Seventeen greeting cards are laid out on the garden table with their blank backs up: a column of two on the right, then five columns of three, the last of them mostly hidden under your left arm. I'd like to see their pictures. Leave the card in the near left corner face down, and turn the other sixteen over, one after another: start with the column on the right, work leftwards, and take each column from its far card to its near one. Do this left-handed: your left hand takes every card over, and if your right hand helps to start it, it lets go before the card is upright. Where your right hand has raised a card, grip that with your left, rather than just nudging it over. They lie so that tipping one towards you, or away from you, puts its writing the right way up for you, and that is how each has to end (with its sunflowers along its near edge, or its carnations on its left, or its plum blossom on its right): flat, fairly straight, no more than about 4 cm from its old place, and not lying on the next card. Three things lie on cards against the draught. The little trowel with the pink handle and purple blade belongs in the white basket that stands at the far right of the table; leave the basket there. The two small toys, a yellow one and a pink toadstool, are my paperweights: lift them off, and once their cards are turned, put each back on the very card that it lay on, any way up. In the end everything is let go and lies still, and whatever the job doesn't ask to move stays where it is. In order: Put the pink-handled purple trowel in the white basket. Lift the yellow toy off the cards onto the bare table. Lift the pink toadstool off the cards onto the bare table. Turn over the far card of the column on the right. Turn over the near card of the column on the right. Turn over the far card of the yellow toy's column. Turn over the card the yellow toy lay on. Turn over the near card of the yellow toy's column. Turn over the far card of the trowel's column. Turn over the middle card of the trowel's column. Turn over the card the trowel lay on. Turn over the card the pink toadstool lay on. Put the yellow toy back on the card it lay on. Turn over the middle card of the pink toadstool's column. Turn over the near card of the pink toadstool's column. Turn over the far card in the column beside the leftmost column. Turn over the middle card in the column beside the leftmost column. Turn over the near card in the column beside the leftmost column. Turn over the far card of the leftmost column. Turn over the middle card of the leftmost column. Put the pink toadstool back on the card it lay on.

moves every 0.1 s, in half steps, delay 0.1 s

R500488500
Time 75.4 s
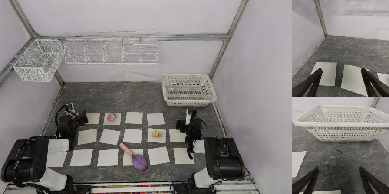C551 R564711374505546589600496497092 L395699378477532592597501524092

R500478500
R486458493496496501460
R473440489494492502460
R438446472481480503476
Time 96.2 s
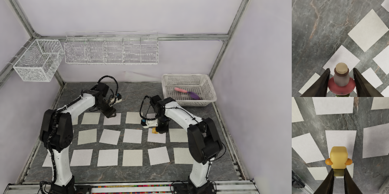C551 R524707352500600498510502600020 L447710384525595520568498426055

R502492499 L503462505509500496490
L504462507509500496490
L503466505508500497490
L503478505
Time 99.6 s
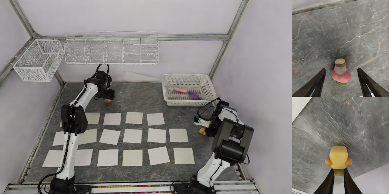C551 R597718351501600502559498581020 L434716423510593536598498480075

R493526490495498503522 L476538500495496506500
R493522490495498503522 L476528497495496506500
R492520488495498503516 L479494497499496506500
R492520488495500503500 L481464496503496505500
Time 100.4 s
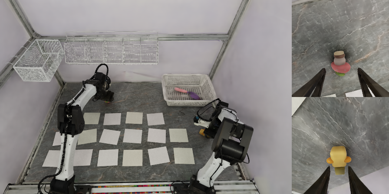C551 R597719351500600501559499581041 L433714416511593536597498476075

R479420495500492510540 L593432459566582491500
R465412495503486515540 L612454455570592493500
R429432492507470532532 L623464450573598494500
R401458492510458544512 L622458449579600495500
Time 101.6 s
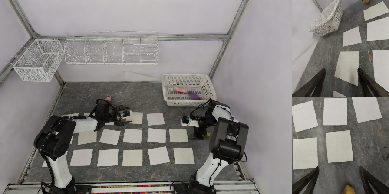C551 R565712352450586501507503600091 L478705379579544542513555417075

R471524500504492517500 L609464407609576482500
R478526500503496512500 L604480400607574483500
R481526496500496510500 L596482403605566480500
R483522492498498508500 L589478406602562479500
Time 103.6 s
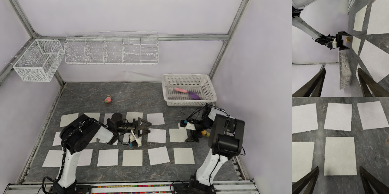C551 R560718352442582500501500600091 L508698352600504501496600499075

hold
R502510503
R502518506500498500500
R503522508
R503522508
R505514511
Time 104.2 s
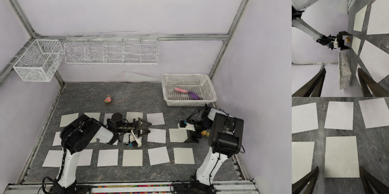C551 R560720352441581498501503600091 L508698352600504501496600499075

R504510509506498498500
R504508509506498498500
R504506509
R504504509
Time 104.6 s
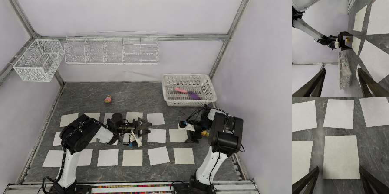C551 R560721352441581498501503600091 L508698352600504501496600499075

R503504508
R503504508
R503502508
R502502506
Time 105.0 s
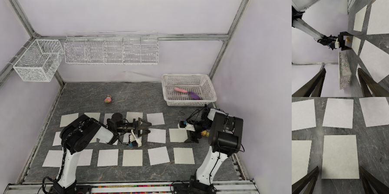C551 R560722352442581499500502600091 L508698352600504501496600499075

hold
hold
hold
hold
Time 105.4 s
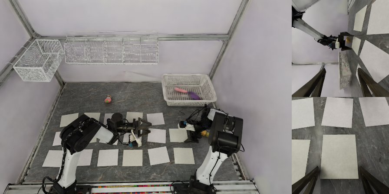C551 R560722353442581500500501600091 L508698352600504501496600499075

hold
L500498500
R500500500 L500496500
R500502500 L500496500
L503494501
R500502500 L506490501
R500504500 L506490501
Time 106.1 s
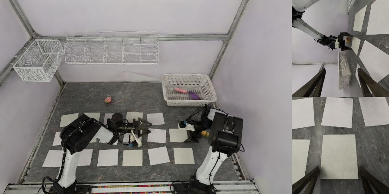C551 R560722353442581500500501600091 L508699352600505500495600498075

R500504500 L506490501
R500506500 L507490503
R500508500 L507488503
R499510498 L508488504
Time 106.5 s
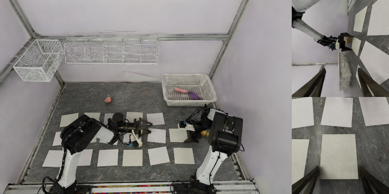C551 R560723353442582500500500600091 L509698352600505500495600498075

R499506498 L507490503
R501504497 L508490504
R501504497 L508490504
R501506497 L508492504
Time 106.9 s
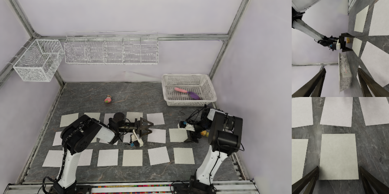C551 R560723353442581500500500600091 L510698352600505500495600498075

R501506497499500498494 L508494504
R501506497499500498494 L508496504
R501498497 L509498503
R501492497 L509500503
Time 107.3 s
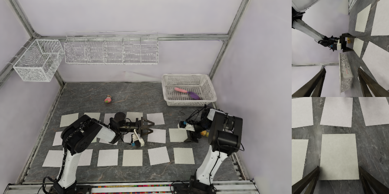C551 R560723353442581500500500600088 L512697352600504500496600499075

R499472498 L511504505
R498452497 L511506505
R483424497498500501500 L511506505
R468400500 L509506503
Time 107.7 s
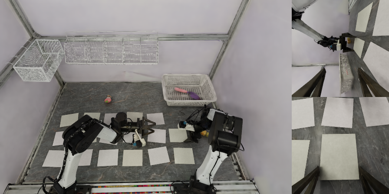C551 R560722353441581499500502600088 L514697352600504500496600499075

R451388502502502503500 L511504505
R437388497 L511504505
R442406493497504507500 L511504505
R452424494497506507500 L511502505
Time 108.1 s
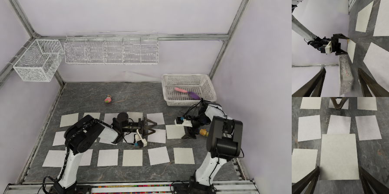C551 R551708353442581498497500600088 L516698352600504500496600499075

R473446496497508507500 L513502505
R487458499499508506500 L515500504
R494464502501506504500 L528506505
R496466505504504502500 L539512505
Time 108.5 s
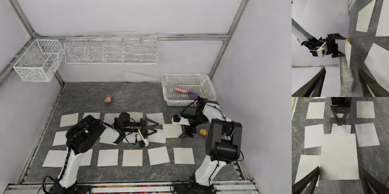C551 R549706352440580497498503600088 L518698352600504499496600499075

R496466505504504502500 L554512505
R496468505504504502500 L561510505
R496472505504504502500 L551504507498496501484
R497482502 L537504509498496501484
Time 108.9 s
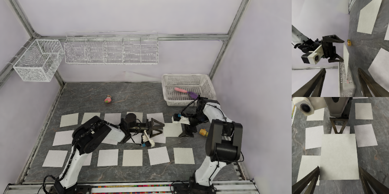C551 R548703353440580498499502600088 L527699351600504498496600499072

R497492499 L517504510497494502491
L506506508497494502500
L500504507
L499502506
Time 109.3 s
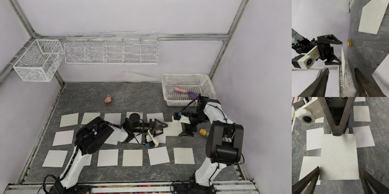C551 R548701353439580499500502600088 L530700352600505500495600498060

L498502504
hold
hold
L498500501500500500460
L498500501500500500460
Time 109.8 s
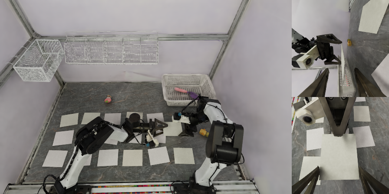C551 R548701353439580499500502600088 L530700352600505500495600498051

L500500500500500500460
L498500501500500500479
L498500501500500500493
hold
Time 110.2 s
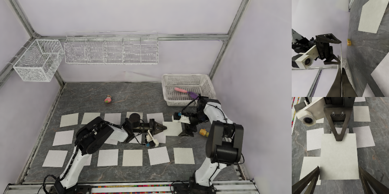C551 R548701353439579499501502600088 L530700352600505500495600498002

hold
hold
R501502502502498499504
hold
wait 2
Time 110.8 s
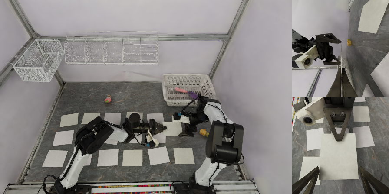C551 R548701353439579499500501600091 L530700352600505500495600497002

hold
hold
R507494500
R514486500
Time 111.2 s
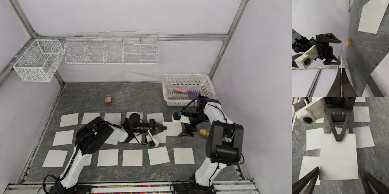C551 R548701353439579499500501600091 L530700352600505500495600497002

R546474500499506496500
R577466499498510494500
R620472496497518488500 L503502498483500504499
R642482486491520487500 L508502497467498505499
